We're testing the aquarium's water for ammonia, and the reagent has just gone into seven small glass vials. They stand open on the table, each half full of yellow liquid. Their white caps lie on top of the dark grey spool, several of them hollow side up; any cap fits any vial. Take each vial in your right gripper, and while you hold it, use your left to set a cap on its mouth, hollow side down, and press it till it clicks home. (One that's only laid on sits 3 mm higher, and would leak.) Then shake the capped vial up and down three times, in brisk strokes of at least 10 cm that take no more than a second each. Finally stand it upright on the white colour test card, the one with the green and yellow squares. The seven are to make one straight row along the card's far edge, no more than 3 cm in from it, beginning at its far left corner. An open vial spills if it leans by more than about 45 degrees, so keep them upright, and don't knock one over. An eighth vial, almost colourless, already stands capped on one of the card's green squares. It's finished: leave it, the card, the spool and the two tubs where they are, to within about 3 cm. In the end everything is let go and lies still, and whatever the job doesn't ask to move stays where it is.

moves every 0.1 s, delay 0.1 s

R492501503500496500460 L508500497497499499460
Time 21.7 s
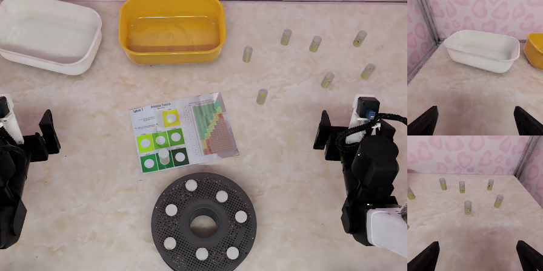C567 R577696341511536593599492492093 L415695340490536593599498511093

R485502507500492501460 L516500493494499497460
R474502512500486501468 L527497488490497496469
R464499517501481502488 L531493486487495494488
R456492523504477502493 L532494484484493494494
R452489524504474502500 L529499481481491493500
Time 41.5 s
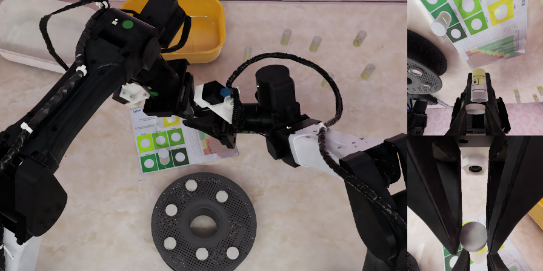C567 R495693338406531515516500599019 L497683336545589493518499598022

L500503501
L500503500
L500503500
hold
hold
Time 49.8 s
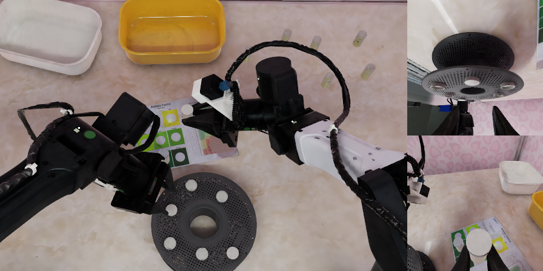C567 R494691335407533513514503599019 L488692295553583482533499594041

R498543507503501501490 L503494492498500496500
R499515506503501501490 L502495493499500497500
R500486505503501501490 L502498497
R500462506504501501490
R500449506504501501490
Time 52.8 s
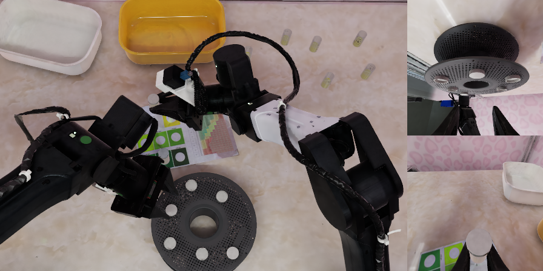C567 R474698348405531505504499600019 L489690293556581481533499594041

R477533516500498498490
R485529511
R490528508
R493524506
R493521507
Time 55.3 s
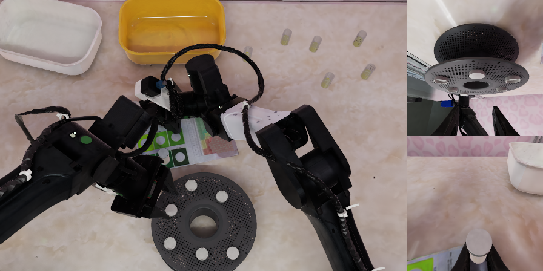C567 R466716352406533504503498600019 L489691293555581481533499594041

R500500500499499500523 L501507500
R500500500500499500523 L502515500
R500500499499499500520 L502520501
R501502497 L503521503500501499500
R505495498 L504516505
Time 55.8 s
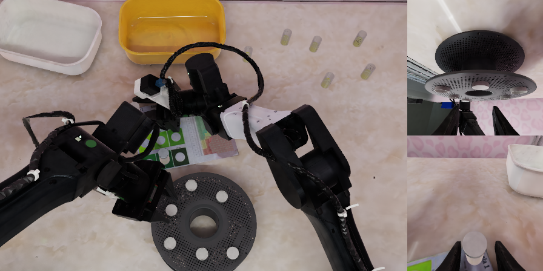C567 R466715353406533504503497600041 L488697292554581479533502594041

R509488498 L504512505
R516476499499502499500 L503508504502500498500
R522464501500504500500 L503506504502500498500
R531458507501508500500 L502505503
R537455518503512501500 L502505502
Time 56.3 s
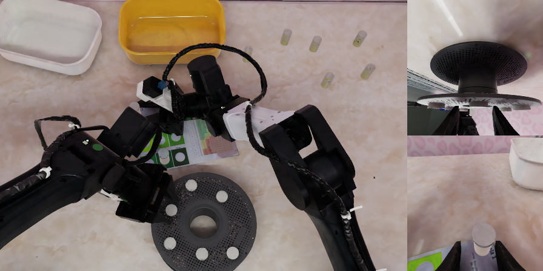C567 R469712350406535504505501600041 L489701293555581480533501594041

R542463524502515501500 L502503502
R544473525501517500500 L502501502
R543478524501518500500 L502500502501500499495
R542477524502518500500 L501500501501500499495
R542473526504518500500 L501501501501500499494
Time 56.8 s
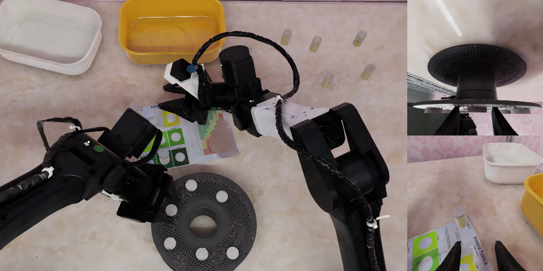C567 R486707358410537522525504597041 L489702293555581481533500594036

R542471527505518500500
R544472527505518500500 L500501500500500500495
R544474527504518500500
R544477526504518500500 L499501500500500500468
R544478526504518500500 L499501500500500500469
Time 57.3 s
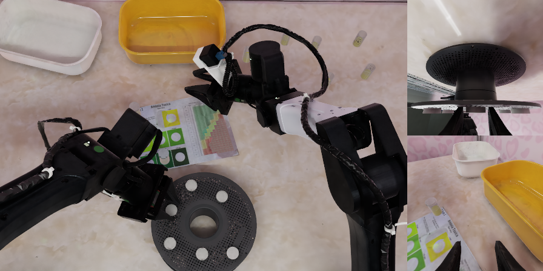C567 R500705367416539538542503591041 L490702293556581481533499594021

R544478525504518500500 L499501500500500501480
R544477526504518500500 L499502500500500501480
R545477526504518500500 L499493499500500501480
R546477526505518500500 L499485499
R545479525505518499500 L498472503
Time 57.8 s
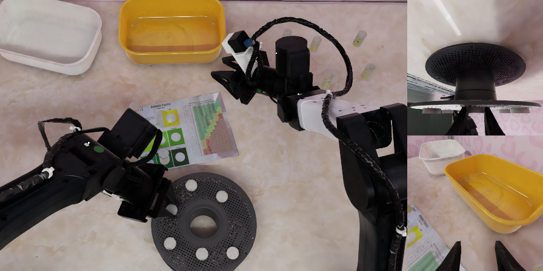C567 R517704376427541555561503579041 L489702293555581480533501594021

R541480523505517499500 L497463507500499500490
R531480518505513500500 L498462509
R527481516505511500500 L495468511502498498490
R524481515505510500500 L492474512501498498490
R522482514505509500500 L493477513501498498490
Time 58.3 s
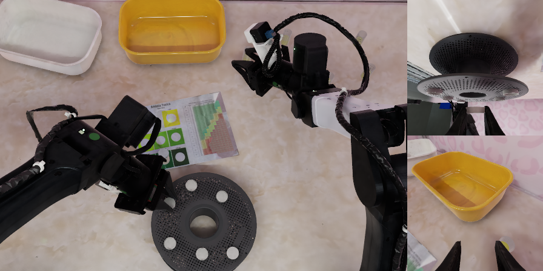C567 R526705381435542563571503570041 L487694296554582481531501595021

R520483514505509500500 L495478514502499498490
R517484514505508500500 L497482511
R515484513506507500500 L497485509501499498490
R513487513506506500500 L498488509
R512489513506506500500 L498489510
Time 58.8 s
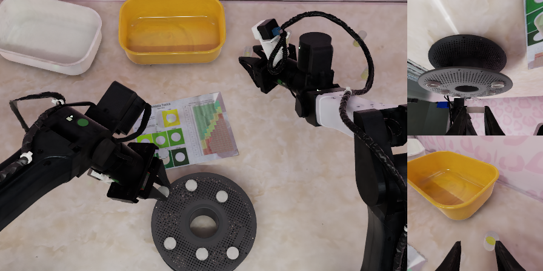C567 R529705383439542567575502566041 L485691300555582482530501595021

R509492512505505500500 L499488511
R507495511504504500500 L498488511
R507496510504504500500 L499489508
R507495509504504500500 L501489505
R507492508504503500500 L502490503
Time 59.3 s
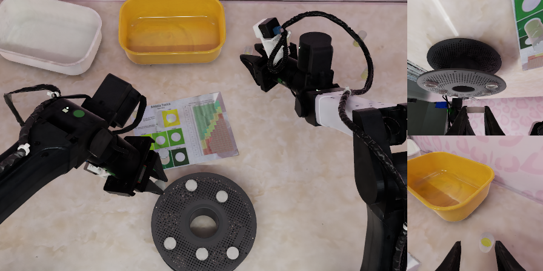C567 R530706384440542568576502565041 L484690302554582483530501596021

R507491508504503500500 L503490503
R507491507504503500500 L503490504
R507491507504503500500 L503490504
R506492506504502500500 L503491503
R505493505503502500500 L502495501
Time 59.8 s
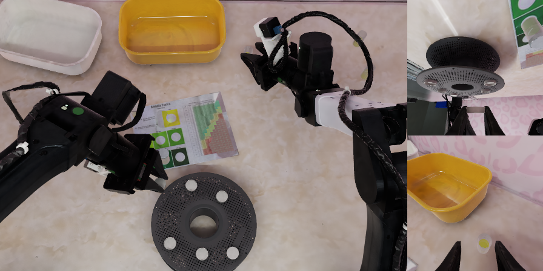C567 R530705385441540570577500564041 L485689303555582484530499595021

R504495503 L501497499
R502497502 L500499500
R500498500
hold
hold
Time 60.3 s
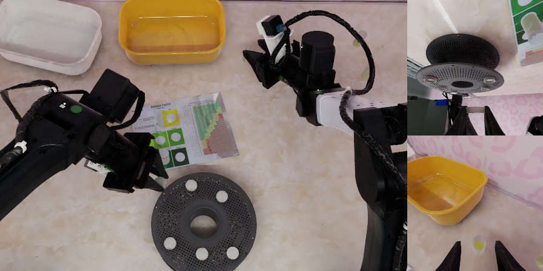C567 R531704387442539572578499563041 L485688303556581483530500595021

hold
R500506502
R500513503
R498520505
R497528506498500500500
R496528505
R496522504
R496515503
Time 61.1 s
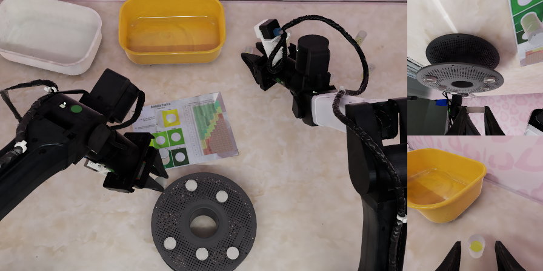C567 R531711389443540571578500563041 L485688303556581483530500595021

R497512503
R497512503
R496513501
R496512500
R497510499
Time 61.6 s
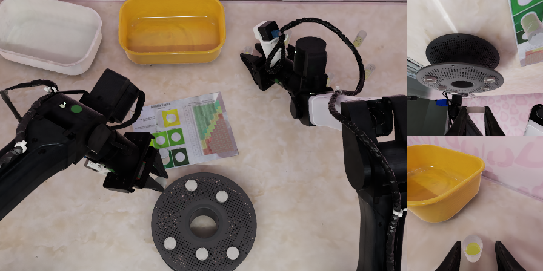C567 R531713390443539572578500562041 L485688303556581483530500595021

R496508499499499499494
R496507499499499499494
R496508498499499499494
R496509498
R496509497498499500495
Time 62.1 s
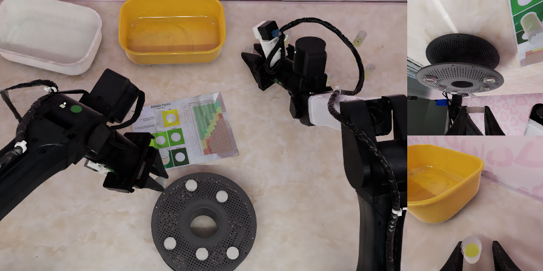C567 R531714390443539572578500562033 L485688303556581483530500595021

R496507498
R497503499500499500468
R497500499500499500469
R498500500500499500482
R499500500500499500482
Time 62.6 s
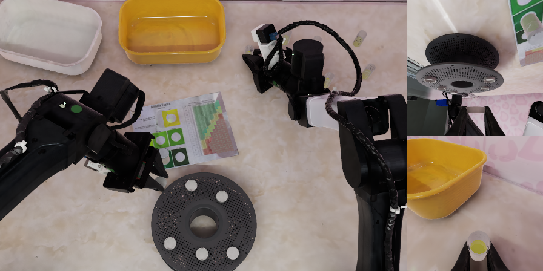C567 R530716390443540572578500563019 L485688303556581483530499595021

R499492500500500500482
R500484499
R496474492500496500490
R492464487500493500490
R485459476501488500490
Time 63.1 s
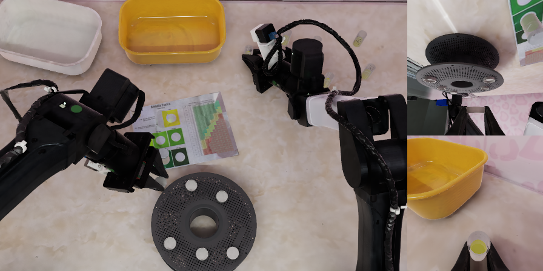C567 R530715389442542570577501563019 L485688303556581483530499595021

R479458467502485500490
R476468459501483500490
R474477456500482500490
R475483455499482499490 L502498507500498500490
R475483454499482499490 L503497514
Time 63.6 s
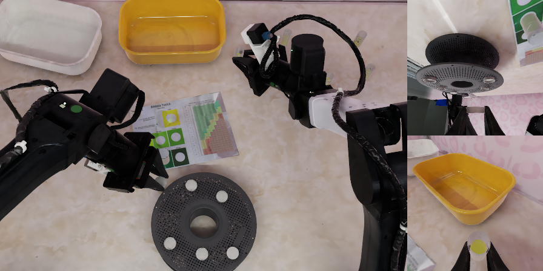C567 R521705378430540559565500576019 L485688303556581483530499595021

R476480454500482500490 L505495526500497500490
R476479454501482500490 L506494532500496500490
R476480454501482501490 L506494535499495501490
R477482453500482500490 L505494533498495501490
R477484452500482500490 L504494533497495501490
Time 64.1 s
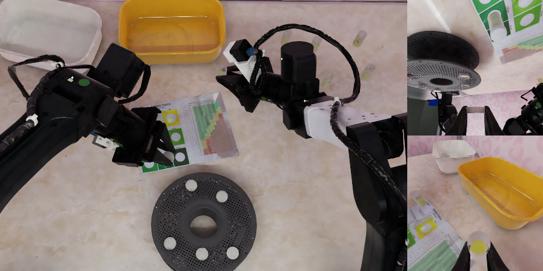C567 R511700364420540545548499587019 L489685318558580488526495596021

R477484451499482500490 L504495532496494502490
R478484452499483501490 L504495530496495502490
R481485455499484501490 L503496525496495502490
R487488463499487500490 L500498516496496502490
R491489468499489500490 L498499511495496502490
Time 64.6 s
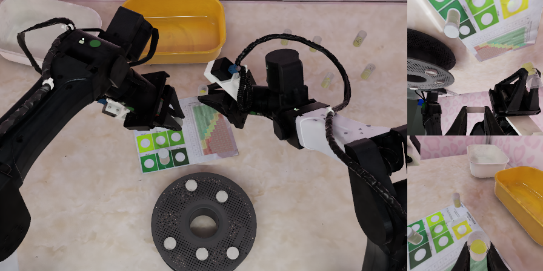C567 R501696351413540529531498595019 L492682332559580491522494597021

R493490471499491500490 L499499509495496502490
R494491473498492500490 L499499509496496502490
R495491474498492500490 L499500507496496502490
R497491477498493501490 L498501505496497502490
R498491479498494501490 L498501504497497502490
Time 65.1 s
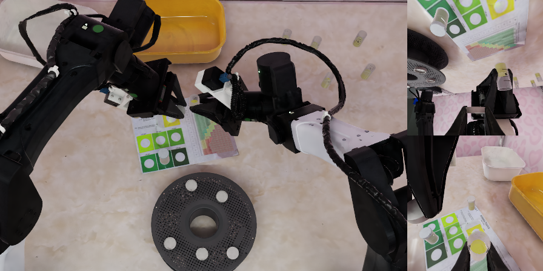C567 R498695345411540523524498597019 L493681337559580492520496598021

R499492479498494501490 L498502504497497502490
R498492479498494500490 L498501504497497502490
R498491479498494500490 L498501506497497501490
R498491479498494500490 L498501506497497502490
R499491482499495501490 L497502503497497502490
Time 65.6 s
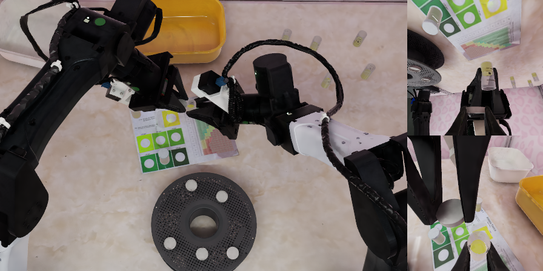C567 R496694342411541519520498598019 L494681340559580492519496598021

R501492485499496501490 L498502500497498502490
R502492486499497501490 L497503498497498502490
R503493487499497501490 L497503498497498502490
R503493487498497501490 L497503498497498501490
R502492487499497501490 L497503498497498501490
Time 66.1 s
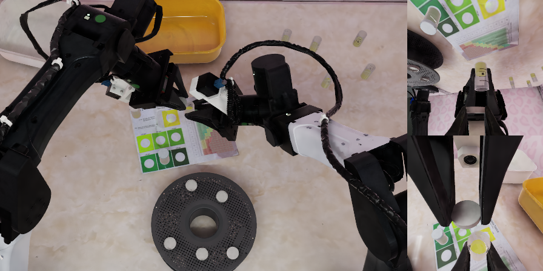C567 R496694341410541518519498598019 L494681340559580492519496598021

R502493489499497501490 L498503499498498501490
R502496493 L498503499
R501501496 L499503499
R501504498 L499503499
R501503500 L499503499
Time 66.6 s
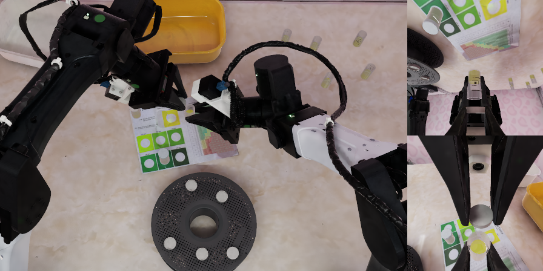C567 R496692339409540515516499599019 L493681340559580492517498599021

R501502501 L499502499
R501501501 L499502499
R501501501
hold
hold
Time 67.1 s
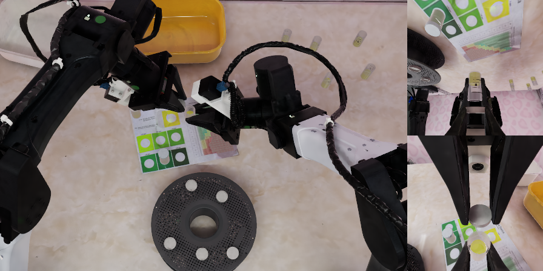C567 R496692338410540515516499599019 L493682339558581491517499599021

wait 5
R499501500 L503499498500501500490
R497501499 L506499496
R497501499 L507499495500502500490
R496501498 L508500495
R495500498500499500490 L510502493499503500490
R494499498 L510502493499503500490
R494498498 L508504494
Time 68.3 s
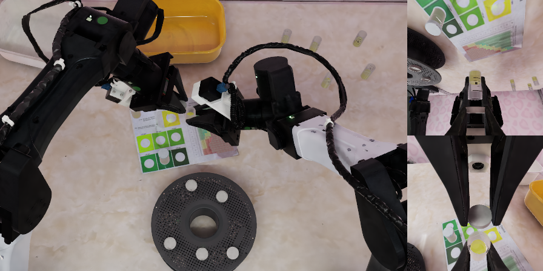C567 R497692338410540515516500599019 L494682338558581490518499598021

R493499498 L507505496499502501490
R494499498 L506505497
R495499499 L506505497
R495499499 L505504498
R496499500 L505503498
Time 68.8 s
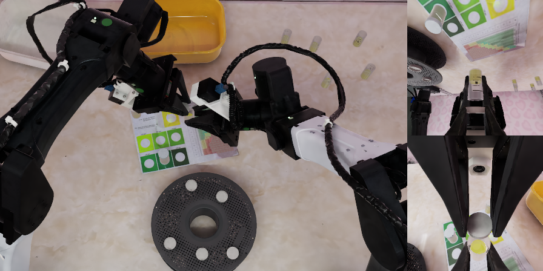C567 R496692337410540514515500599019 L495682338558581489519500598021

R496499500 L505503498
R496499500 L504503498
R497499501 L504502499
R498499502 L502500500
R499499503 L501498500
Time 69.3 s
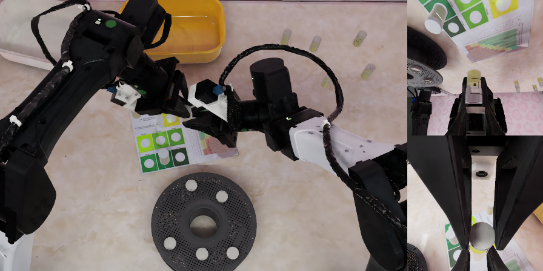C567 R495692337409540513514500599019 L496684337557581488520501598021

R500499503 L500498501
R500499502 L500498500
R500499502
R500499502
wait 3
R500499502 L501501500
R501500502 L502504499499501500490
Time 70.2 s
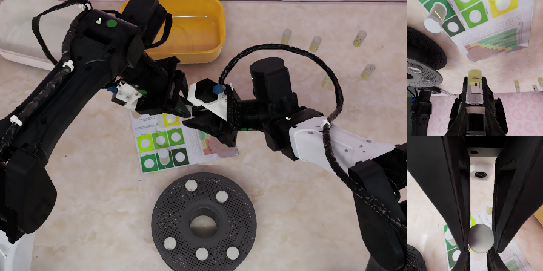C567 R495692337409540514515499599019 L496683337557581488520500598021

R501500501 L502506499
R502500501 L502508499498501500490
R502498500500500500490 L501510500
R501496500 L501511499497500501490
R501493501502500501490 L500510499
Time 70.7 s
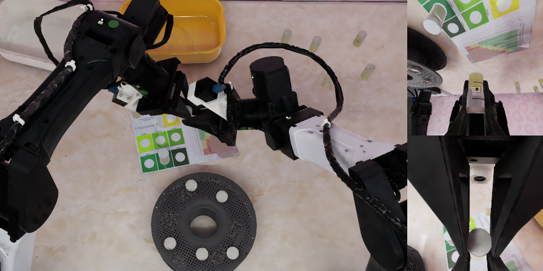C567 R495692337410540514515499599019 L496684337557581487520501598021

R500490502503499502490 L499512499497500502490
R500488502504499502490 L499512499497500502490
R499485502505499503490 L498514499497500503490
R498482502506498504490 L497515498497500503490
R498481502506498504490 L497515498497500503490
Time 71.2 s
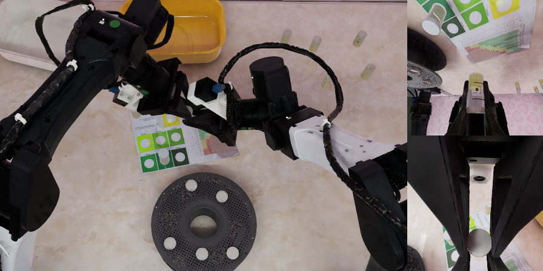C567 R495692338410541515516499599019 L496685337556582487520502598021

R497478502507497505490 L496517497496500504490
R497475503508497506490 L495519497496500505490
R496474503508497506490 L495520497496500505490
R496471503509497507490 L494521497496500505490
R495468504510496507490 L493522496496500506490
R495467504511496507490 L493522496496500506490
R494464504512496508490 L492524496495500507490
R494461504513495509490 L492526496495500507490
R494461504513495509490 L492526496495500508490
R493458505514495510490 L491528495495500508490
R493455505515495510490 L490529495494500509490
R493454505515494510490 L490530495494500509490
R492451505516494511490 L489532494494500509490
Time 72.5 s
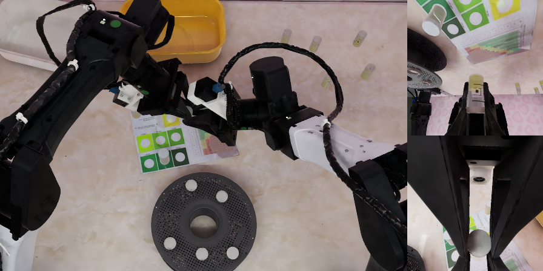C567 R495692338410541515516500599019 L496685337556582487520502598021

R491448505517494512490 L488534494494500510490
R491447505518494512490 L488534494494500510490
R491444506519493512490 L487536494493500511490
R491441506520493513490 L486538493493500511490
R490440506520493513490 L486539493493500512490
R490437506521492514490 L485540493493499512490
R489434506522492515490 L484542493492499513490
R489433506522492515490 L484543492492499513490
R500500500500500500490 L500500500500500500490
hold
R500498500
R500497500 L499502500
R499498500 L499502500500500501522
R499498500 L499501500500500501522
R499501500 L496500501500500501518
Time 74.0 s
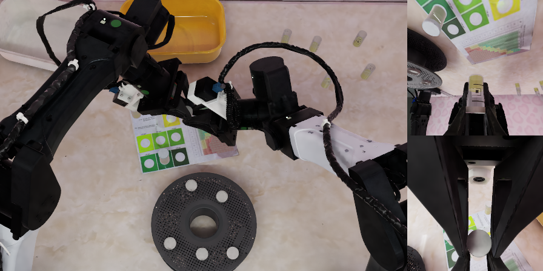C567 R495692338410541515516500599019 L496686338556582487520502598042

R500505500 L494498502
R500518500 L486496503
R500532499 L478496504
R501518498 L475497496
R502497494497500499490 L476496487
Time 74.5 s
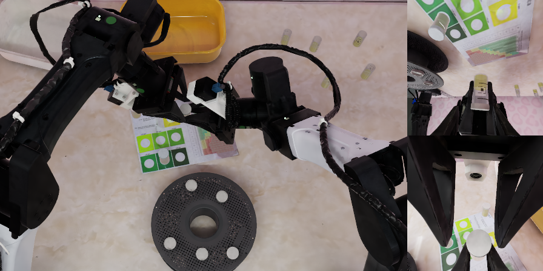C567 R494695339409539516516498599019 L492685339555583487518503598042

R502474494 L480494477
R502459494 L484485475504502497500
R502449496 L487480477506503496500
R502450495 L488482477506504497500
R503456492496499498490 L495487477506506498500
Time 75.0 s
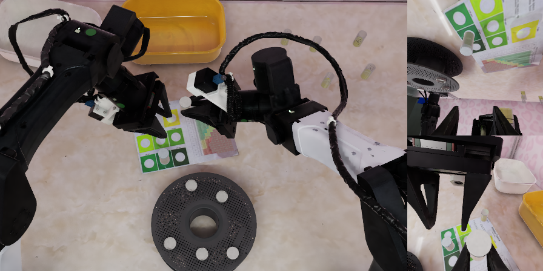C567 R494678340409537517517495598019 L484685328553583484520507598042

R503460491495499498490 L502491474505507498500
R503462490495499498490 L507493473505508499500
R503490489495499498490 L512492472505509499500
R503518490495499498490 L513492472506510499500
R503541491495499498490 L512492474505509499500
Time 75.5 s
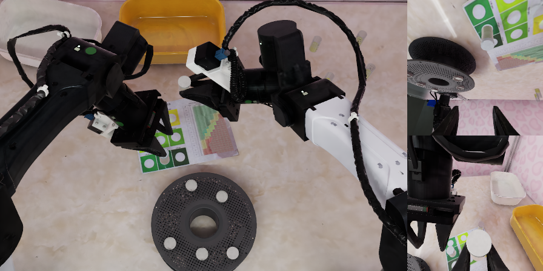C567 R494669340409538517517496599019 L488685317550584480529505596042

R502554492495499498490 L512493474505509499500
R500557496497499499490 L513493475505508499500
R500556498 L512494474505508500500
R500553498 L513494474505508500500
R500550499 L513494475504508500500
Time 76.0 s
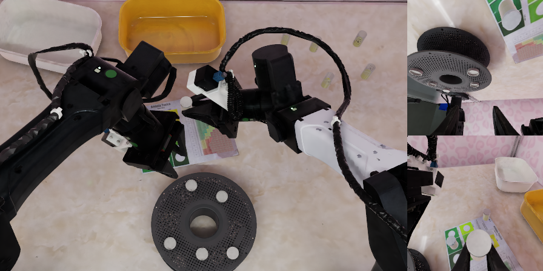C567 R495687338410540515516500599019 L493685308546586477539503592042

R500549499 L512495476503507499500
R500520498 L512496476503506500500
R501491496 L513496475503506500500
R502468496 L514495475504506500500
R502454496 L514495475503506499500
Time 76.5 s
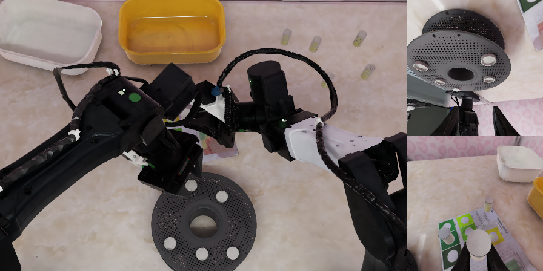C567 R495695338410541515516500599019 L500685298542587474549502587042

R501446497 L513496476503506499500
R502449495 L513496477503506499500
R503456492496499498490 L513497476503506500500
R504460490495499498490 L514497476503506500500
R504462489495499498490 L513498477503505500500
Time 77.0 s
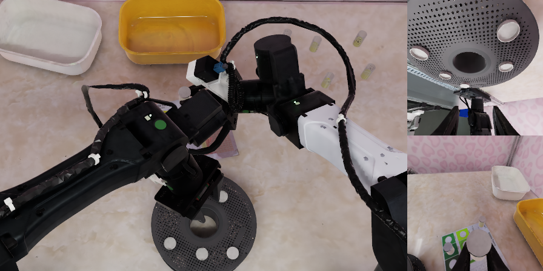C567 R494672340409538517517496599019 L507686287537589472559501581042

R504490489495499498490 L514498478503505500500
R503518490495499498490 L514499479503505499500
R502541491495499498490 L514500480502506499500
R502553492496499498490 L513502484502505499500
R500558496497499499490 L512503487502504500500
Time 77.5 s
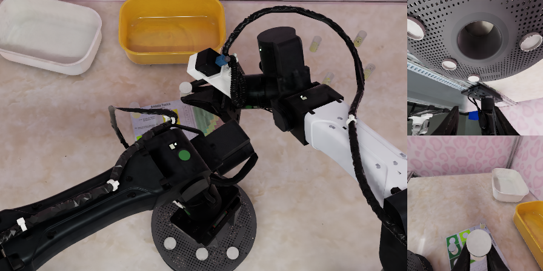C567 R495677338409539516517498599019 L512686278533590470566500575042

R499556498 L512504489502503500500
R499553499 L511505492501503500500
R500550499 L510505494
R500549499 L509504497501502499500
R501520497 L507504498
